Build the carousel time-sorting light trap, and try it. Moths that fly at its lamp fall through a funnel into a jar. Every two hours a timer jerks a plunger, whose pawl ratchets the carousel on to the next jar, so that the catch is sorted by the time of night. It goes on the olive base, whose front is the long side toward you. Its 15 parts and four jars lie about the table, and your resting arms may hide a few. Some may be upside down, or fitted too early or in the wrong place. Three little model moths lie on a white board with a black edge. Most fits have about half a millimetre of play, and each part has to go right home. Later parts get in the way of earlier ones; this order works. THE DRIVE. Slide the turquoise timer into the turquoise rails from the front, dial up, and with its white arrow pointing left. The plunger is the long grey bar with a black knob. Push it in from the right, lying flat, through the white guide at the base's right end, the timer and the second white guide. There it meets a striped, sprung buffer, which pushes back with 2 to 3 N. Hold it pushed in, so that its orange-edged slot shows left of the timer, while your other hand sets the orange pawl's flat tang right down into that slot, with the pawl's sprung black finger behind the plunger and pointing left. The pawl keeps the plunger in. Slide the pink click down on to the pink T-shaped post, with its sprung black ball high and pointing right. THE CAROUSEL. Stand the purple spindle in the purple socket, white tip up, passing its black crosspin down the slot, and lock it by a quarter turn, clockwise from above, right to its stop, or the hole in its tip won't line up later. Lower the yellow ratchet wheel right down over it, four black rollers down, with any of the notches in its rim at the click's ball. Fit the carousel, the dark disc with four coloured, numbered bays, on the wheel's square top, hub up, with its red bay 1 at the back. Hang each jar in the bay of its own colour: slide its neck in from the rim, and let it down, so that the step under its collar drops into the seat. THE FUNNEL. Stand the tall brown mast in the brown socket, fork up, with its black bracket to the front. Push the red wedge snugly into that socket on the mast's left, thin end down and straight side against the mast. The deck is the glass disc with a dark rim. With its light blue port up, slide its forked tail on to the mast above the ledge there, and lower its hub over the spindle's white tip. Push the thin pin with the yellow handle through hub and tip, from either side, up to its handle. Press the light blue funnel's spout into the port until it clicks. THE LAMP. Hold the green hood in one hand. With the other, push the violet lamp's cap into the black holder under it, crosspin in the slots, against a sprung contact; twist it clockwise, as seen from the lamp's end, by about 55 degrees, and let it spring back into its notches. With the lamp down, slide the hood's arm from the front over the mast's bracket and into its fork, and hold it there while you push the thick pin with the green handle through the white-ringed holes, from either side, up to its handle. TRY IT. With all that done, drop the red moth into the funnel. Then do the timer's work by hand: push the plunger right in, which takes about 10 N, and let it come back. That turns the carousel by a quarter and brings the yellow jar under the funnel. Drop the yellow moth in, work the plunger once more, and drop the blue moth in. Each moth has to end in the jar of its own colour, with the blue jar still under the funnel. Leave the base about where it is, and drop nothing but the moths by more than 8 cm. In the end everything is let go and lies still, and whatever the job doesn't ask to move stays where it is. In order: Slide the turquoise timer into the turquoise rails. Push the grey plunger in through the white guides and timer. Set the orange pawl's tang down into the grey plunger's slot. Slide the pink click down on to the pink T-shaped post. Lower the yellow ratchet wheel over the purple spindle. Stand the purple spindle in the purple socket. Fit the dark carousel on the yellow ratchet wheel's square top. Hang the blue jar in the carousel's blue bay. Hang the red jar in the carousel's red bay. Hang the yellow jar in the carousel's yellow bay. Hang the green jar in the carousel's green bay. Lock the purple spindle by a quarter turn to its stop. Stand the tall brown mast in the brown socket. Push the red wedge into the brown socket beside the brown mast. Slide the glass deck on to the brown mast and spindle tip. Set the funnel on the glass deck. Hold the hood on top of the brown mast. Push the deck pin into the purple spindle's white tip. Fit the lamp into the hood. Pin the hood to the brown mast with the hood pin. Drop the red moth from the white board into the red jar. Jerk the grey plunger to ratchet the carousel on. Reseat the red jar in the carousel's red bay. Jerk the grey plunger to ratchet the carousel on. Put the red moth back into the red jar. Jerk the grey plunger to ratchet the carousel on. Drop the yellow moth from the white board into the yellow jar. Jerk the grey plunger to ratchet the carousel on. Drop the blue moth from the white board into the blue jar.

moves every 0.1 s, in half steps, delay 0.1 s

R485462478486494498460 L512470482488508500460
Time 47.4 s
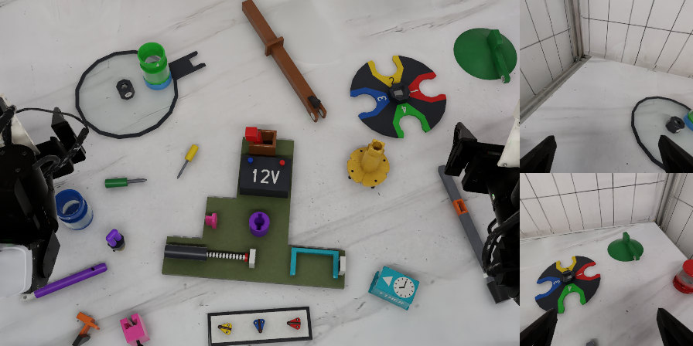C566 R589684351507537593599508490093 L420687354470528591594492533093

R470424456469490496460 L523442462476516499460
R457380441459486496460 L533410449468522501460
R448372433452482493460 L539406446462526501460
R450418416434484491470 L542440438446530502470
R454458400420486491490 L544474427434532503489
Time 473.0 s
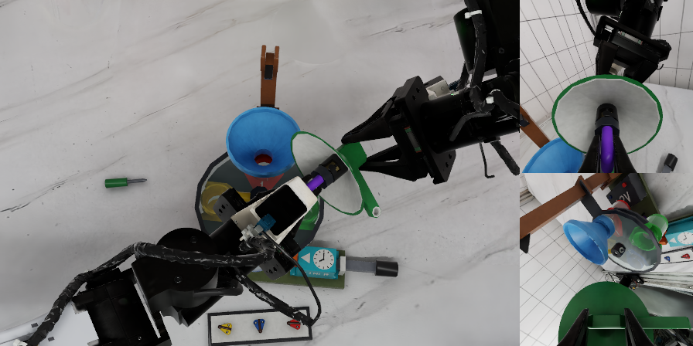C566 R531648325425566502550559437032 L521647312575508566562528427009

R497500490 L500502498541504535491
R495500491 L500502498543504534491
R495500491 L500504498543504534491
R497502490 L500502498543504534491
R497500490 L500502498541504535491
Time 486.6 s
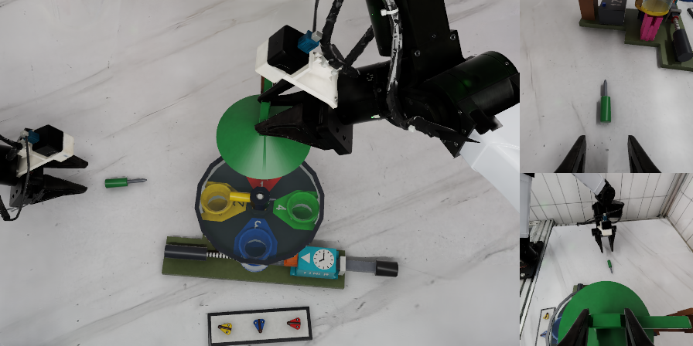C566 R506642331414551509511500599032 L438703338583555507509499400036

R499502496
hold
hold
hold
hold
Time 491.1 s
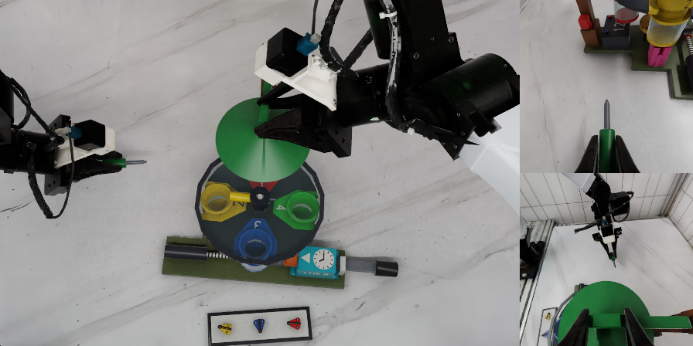C566 R506642330414551509510501599032 L454693341580558516506519402013

L557408532549508489490
L558402538553508488490
L558396538555508488490
L560394536557510488490
L558392536557510488490
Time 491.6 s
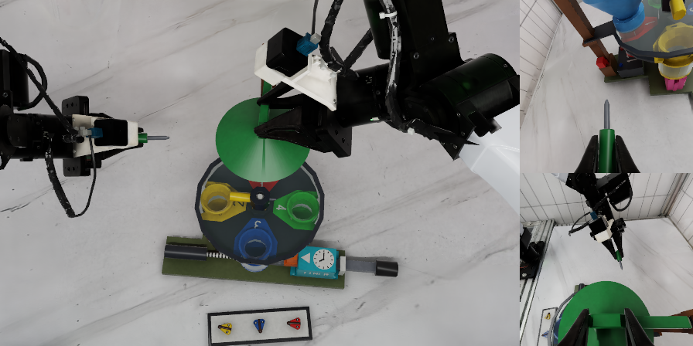C566 R506642330414551509510501599032 L465678344581552528501546411013

L558392538559512488490
L558394536557510490490
L558392536559510492490
L555390535560510494490
L554386537562508493490
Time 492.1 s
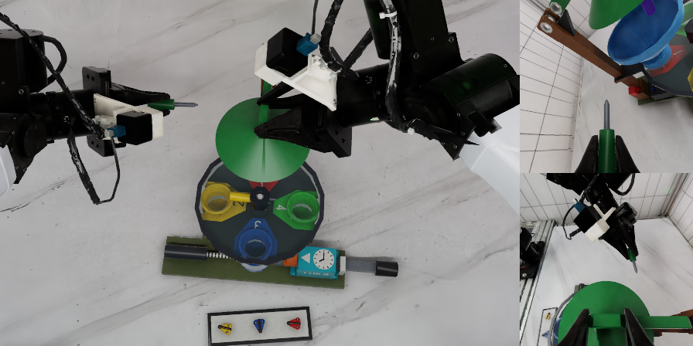C566 R506642330414551509510501599032 L476663349584540536496571430013

L554382539564508493490
L552392539556506494490
L547408536546504494490
L539428531535502493490
L528446526525502494490
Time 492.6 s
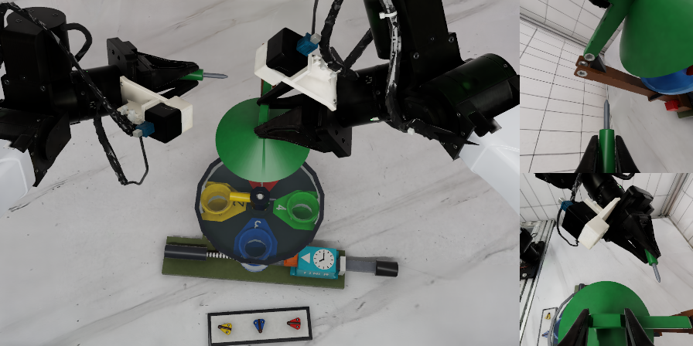C566 R506642330414551508510501599032 L486652353586530541494586449013

L524458525519500493490
L524464525515500494490
L525472523511500494490
L525474523511502494490
L526476525511502494490
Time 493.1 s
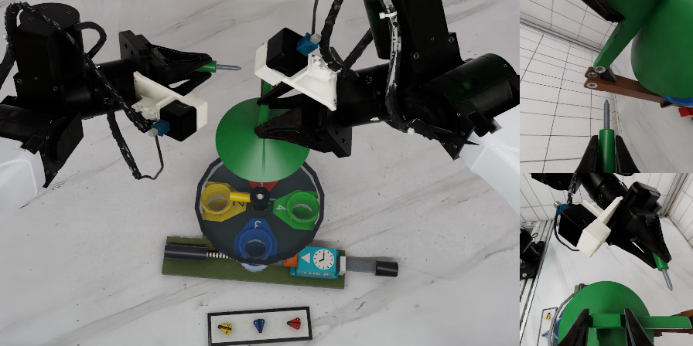C566 R506642330414551508510501599032 L489650353586529542494587452013

L526474525511500494490
L519474524511500494490
L513472520511500492490
L509470521511502492490
L509472519509502493490
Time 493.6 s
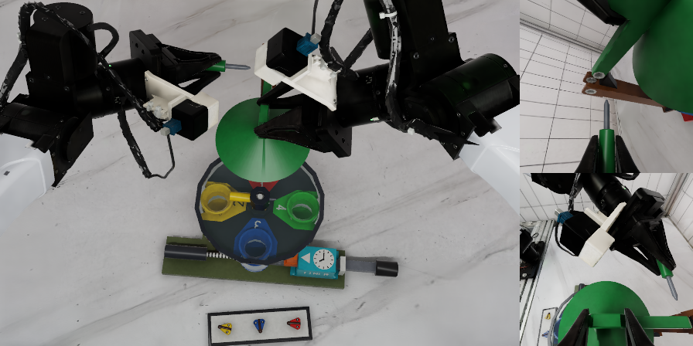C566 R506642330414551508510501599032 L491651354586529542494588452013

L509474519509502493490
L509474519509502493490
L506476515509502495490
L505482507508502497490
L504488501
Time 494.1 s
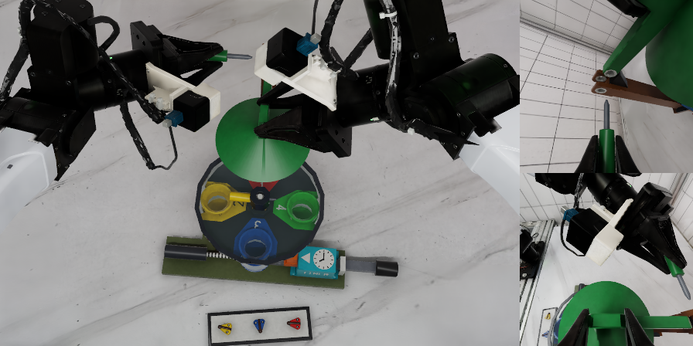C566 R506642330414551508510501599032 L492648357586526543496589455013

L504494497
hold
hold
hold
hold
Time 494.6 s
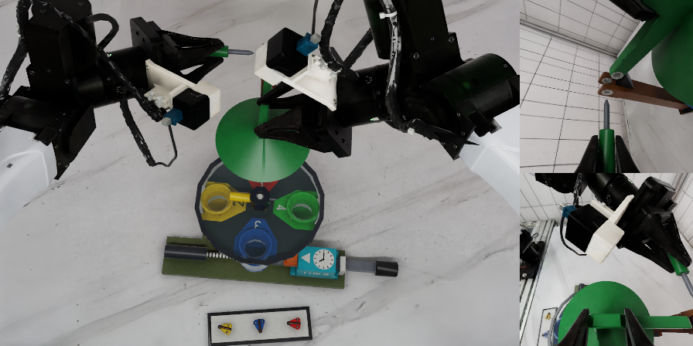C566 R506642330414551508510501599032 L492647357587525543496590457013

hold
R500498502
hold
R500500502
R498500502
R499500504
R499498504
R499500506500498500490
R499498506
R499502506
R501506506
R501510508
R501512508
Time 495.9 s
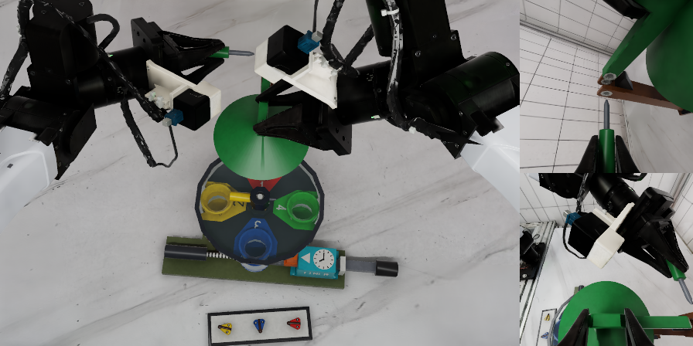C566 R505641330414550508509499600032 L492647357587525543496590456013

R501512510
R503514510
R501512508
R501510506
R501508504
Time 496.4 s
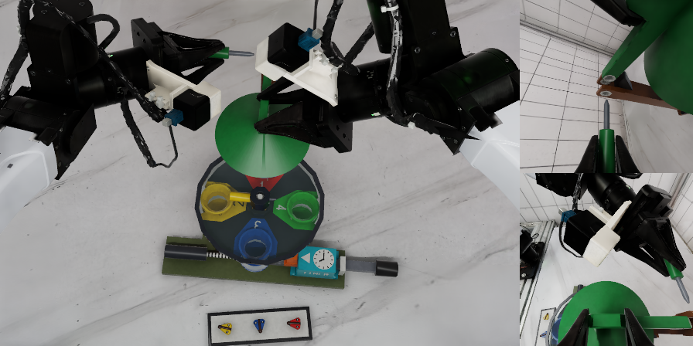C566 R506641331414550508509500600032 L492647357587525543496590456013

R501508506496498501490
R501508506
R501508506
R500506502
R500504502
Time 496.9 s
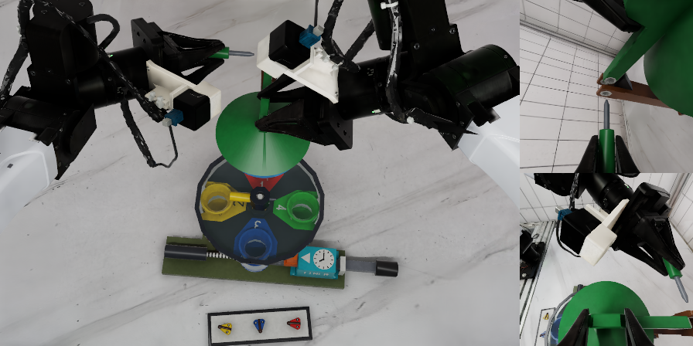C566 R506642332413550507509501600032 L492647357587525543496590456013

R501502504
R501502504
R501502504
hold
hold
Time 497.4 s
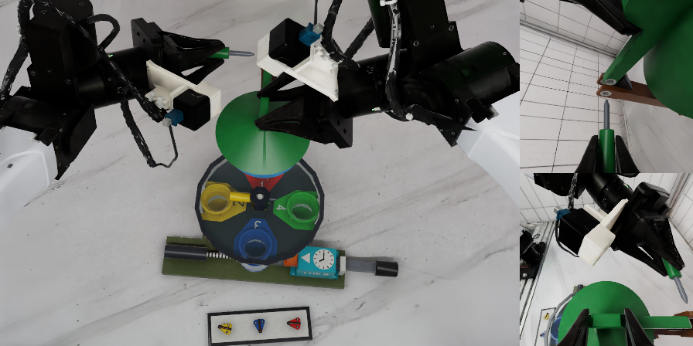C566 R506642332413550507508501600032 L492647357587525543496590456013

R501502504
R501502504
R501502508
R503504510
R502502514
R500502516
R500502514
